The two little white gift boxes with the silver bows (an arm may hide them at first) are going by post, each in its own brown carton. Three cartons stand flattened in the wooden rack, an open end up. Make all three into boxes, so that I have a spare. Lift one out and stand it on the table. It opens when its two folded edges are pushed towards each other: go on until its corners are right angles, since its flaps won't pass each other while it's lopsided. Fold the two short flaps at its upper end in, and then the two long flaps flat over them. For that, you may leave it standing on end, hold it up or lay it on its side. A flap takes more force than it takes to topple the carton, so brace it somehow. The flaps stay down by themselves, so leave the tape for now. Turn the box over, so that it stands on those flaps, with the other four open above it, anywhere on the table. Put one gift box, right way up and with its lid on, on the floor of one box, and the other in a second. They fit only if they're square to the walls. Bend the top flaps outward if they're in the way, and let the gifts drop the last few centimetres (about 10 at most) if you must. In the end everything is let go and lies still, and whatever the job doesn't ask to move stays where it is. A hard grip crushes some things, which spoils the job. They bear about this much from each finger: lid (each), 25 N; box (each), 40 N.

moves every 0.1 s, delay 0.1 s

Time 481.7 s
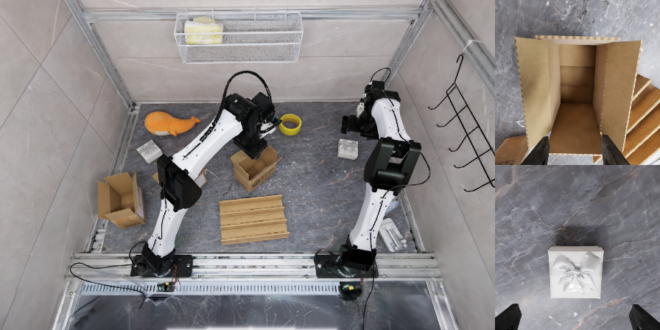C559 R605707407505598519597500477094 L503689374512599511567500426046

hold
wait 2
L492498506501495499509
L483497511502490498509
L466495522504480497524
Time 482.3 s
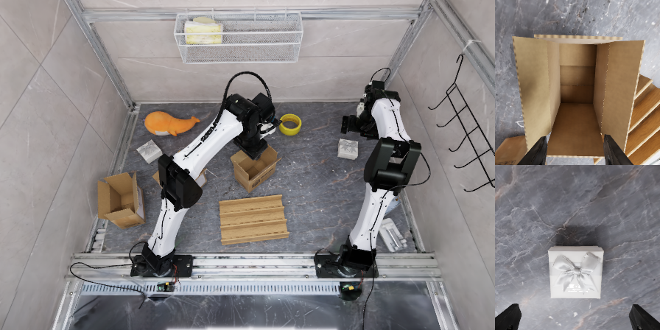C559 R605707407505598519597500477094 L502690375511599510569500427054

L452488530507471496520
L441478537511465494526
L434475539513461493517
L429480535512461495513
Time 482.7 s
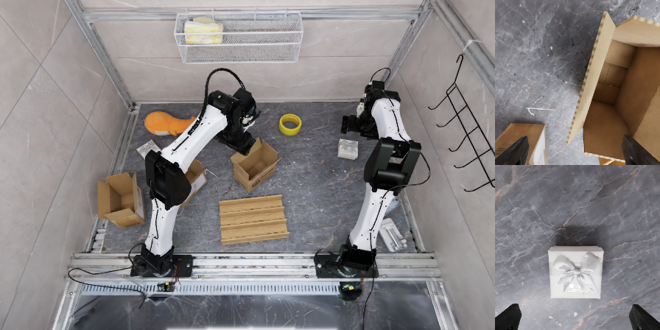C559 R605707407505598519597500477094 L484690384509598516588500452089

L426487531510461497506
L425493526507463498500
L423496523506464499500
L422496520506465499500
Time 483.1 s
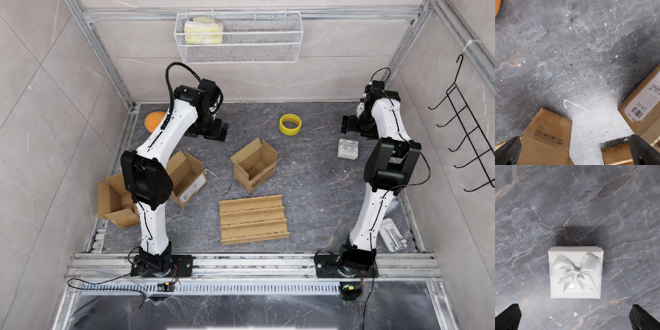C559 R605706407505598519597500477094 L458690393502598521599500490094

L421495519506466500500
L422494518506467501500
L422495518506469501500
L426501517504484501500
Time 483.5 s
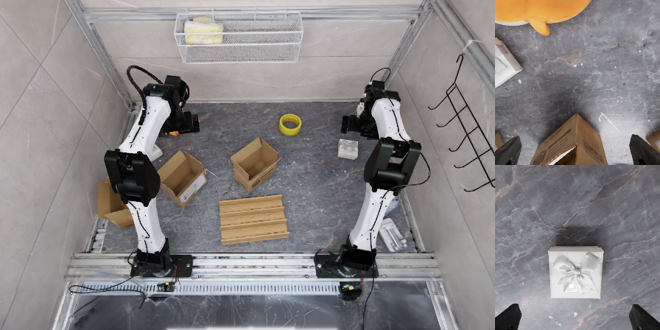C559 R605706407505598519597500477094 L432691398494597522597501525094

L430508519503499501500
L448515515501518501500
L467517512500533501500
L480515510501542500500
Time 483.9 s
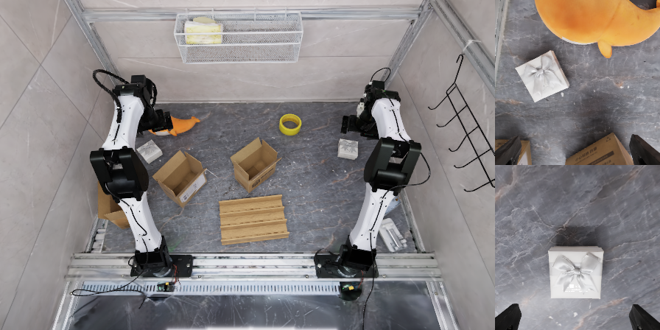C559 R605706407505598519597500477094 L410695401493597522597502524094

L486516509501546500500
L485519508500547500500
L481521507499547500500
L480518507500547499500
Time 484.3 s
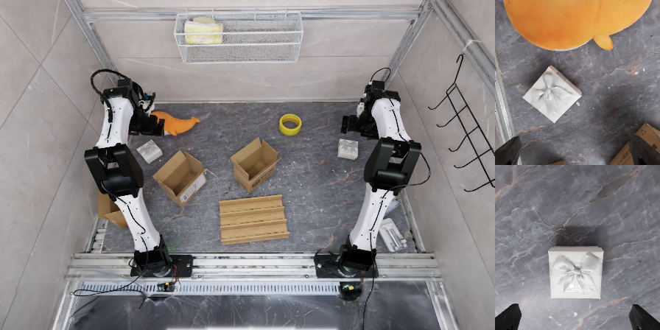C559 R605706407505598519597500477094 L404701403503598520598501481094

L482515506500547499500
L485512503500545499500
L488512500499542498500
L493510498499534498500
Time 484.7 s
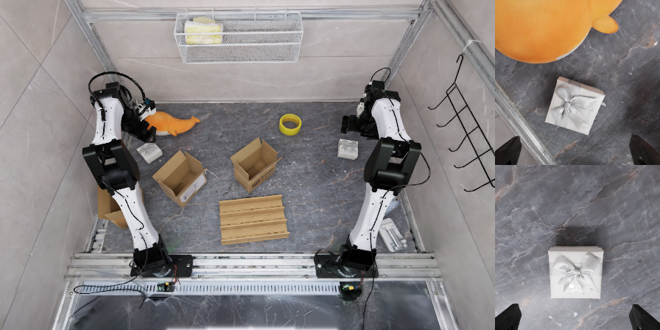C559 R605706407505598519597500477094 L396706406510598517583501444094

L496508496499527497500
L501503495499518497500
L504500497499511497500
L505499498500506497500
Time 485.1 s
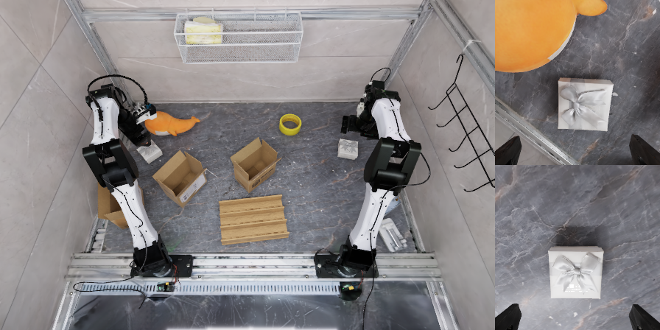C559 R605706407505598519597500477094 L394708406513598514569501428094

L505500498500503497500
L505501498500502497500
L505501498499501497500
L504501498499501497500
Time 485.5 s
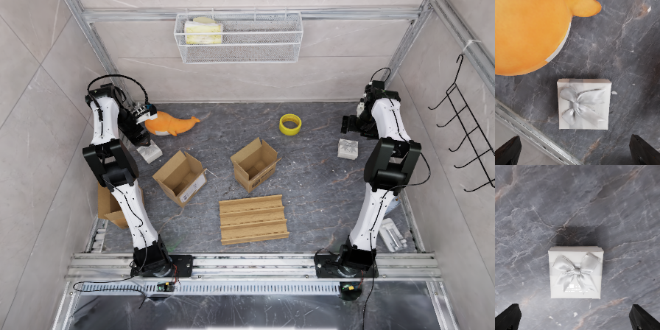C559 R605706407505598519597500477094 L394707406514598514567501426094

L503502498
L502501499
hold
hold
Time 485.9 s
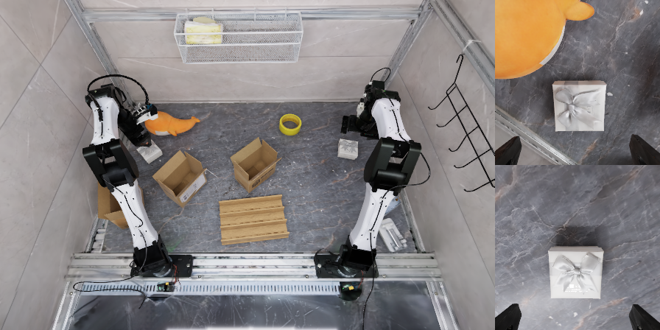C559 R605706407505598519597500477094 L395707405516598513567499426094

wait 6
R500509500 L498509498
R499517499 L497517496
R499528497 L497527495
R498536495 L496524498504500502500
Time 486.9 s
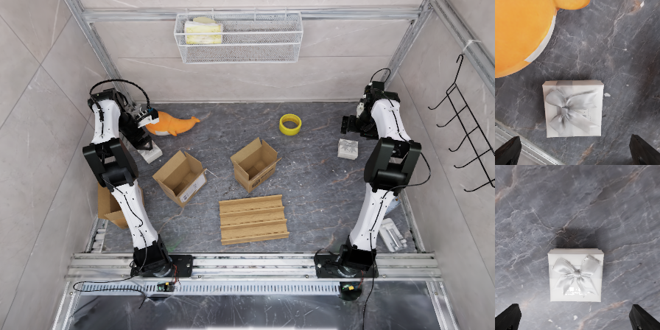C559 R605709407505598519597500477094 L395716402519598507567492426094

R499536498 L495516504507500503500
R499532501 L494507509510500504500
R500528503 L495505511509500504500
R500529503 L496510509507500503500
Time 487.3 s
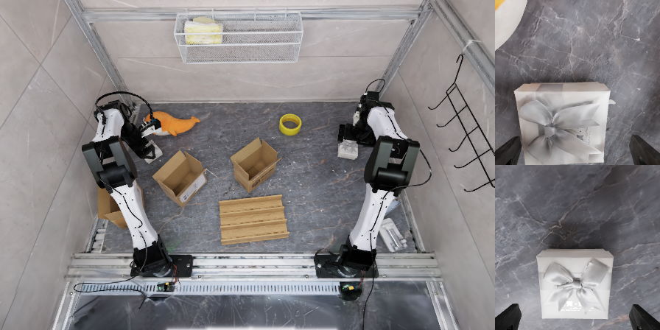C559 R605718406505598519597499478094 L395726400519598507567492427094

R499531501500501501495 L496508509507500503495
R499533500499500501495 L496511508506500503495
R498535498498500501495 L497510507505500503495
R498536497497500501495 L497509508505500503495
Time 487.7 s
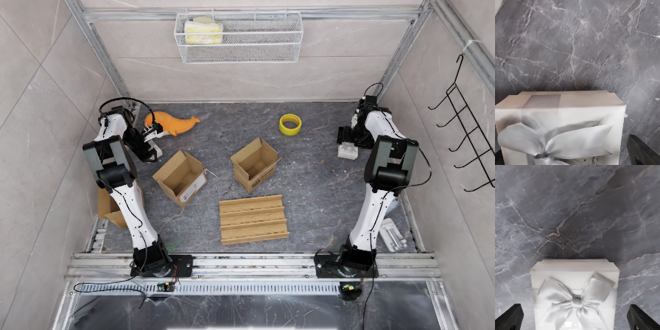C559 R605722407506597522597499478090 L395731401518598509568494426089

R498533496496500501495 L497505507505500502495
R498529495495500502495 L498502506504500502495
R498527494495500502495 L499501503503500502495
R497526492494500502495 L499501503502501501495
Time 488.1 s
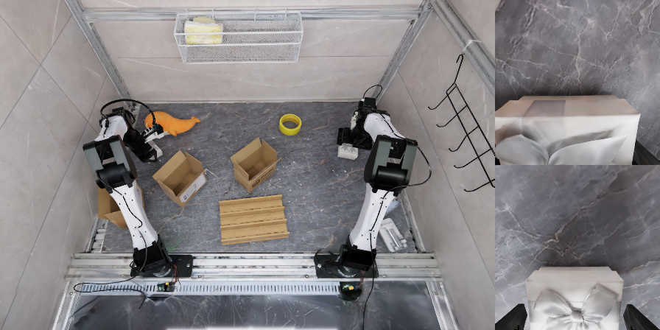C559 R605724408506597524597499478083 L394732402517598511568497426081

R497526492494500502495 L500501502502501501495
R497526492494500502495 L500501501501501501495
R497523492494500502495 L501501500501501501495
R498515494496501501495 L501500499500500501495
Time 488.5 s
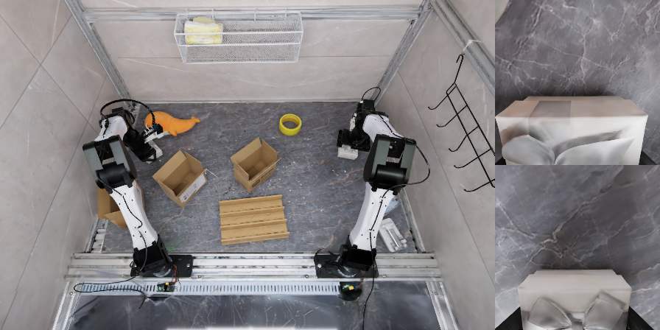C559 R605729407505598520597500478076 L394732403517598513568498426074

R499504498499501500495 L500500499500500500495
R499498500501501500495 L500500498499500500495
R500497500501500500495 L500500498499500500495
R500497500501500500495 L501500498499500500495
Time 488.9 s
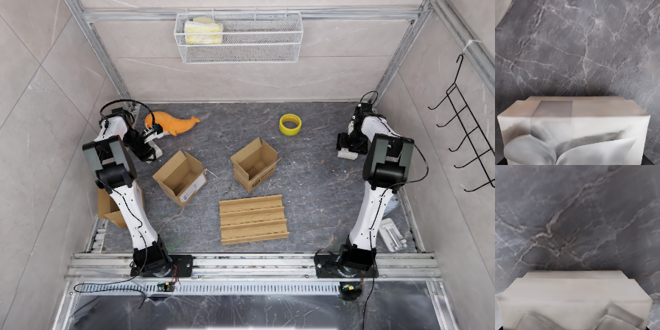C559 R604731406504598518597500477073 L394732403516598514568499426073

R500497500501500500495 L500500499499500500508
R500497500501500500508
R499487500 L500489499
R499476500 L500479499500498500500
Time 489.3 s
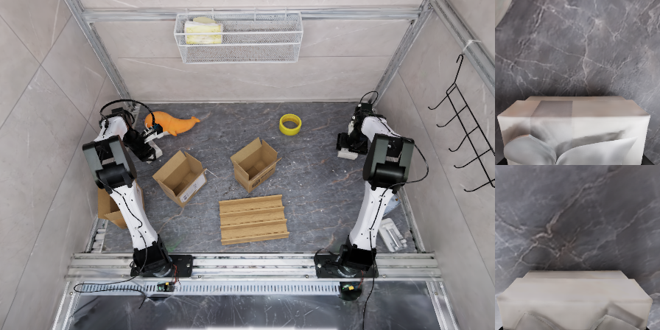C559 R604731406504598518597500477072 L394732403516598514568499426073

R493454498 L504466496500488500500
R486432498 L506452495500479501500
R473416496503495499500 L509438494502469502500
R458411492504489499500 L512430494504463502500
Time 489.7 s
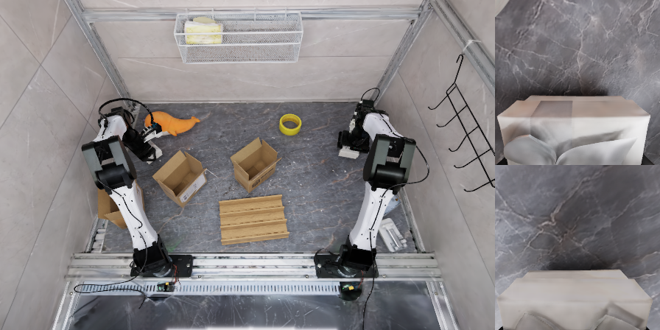C559 R602720406504598517597500477072 L395726400515598512577496436073

R439427482502478499500 L514432492504459502500
R429446475499470499500 L514439490503456501500
R425461471498465499500 L515448487501455501500
R425468470498462500500 L516454484501454501500
